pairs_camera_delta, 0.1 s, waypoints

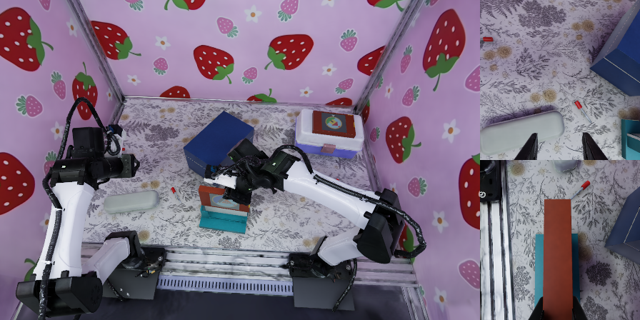R -39 102 791, -55 38 74, 15 -83 54, 20. L -337 14 803, 12 -5 99, 99 -2 -12, 37. Camera 911, 1 -56 -83

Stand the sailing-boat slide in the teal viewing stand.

R: position x=+2 y=+8 z=+5 rotation rx=-0.6 ry=+1.0 rz=-0.2 grip=-20 | L: position x=+0 y=+0 z=+0 rotation rx=+0.0 ry=-0.1 rz=+0.0 grip=+1
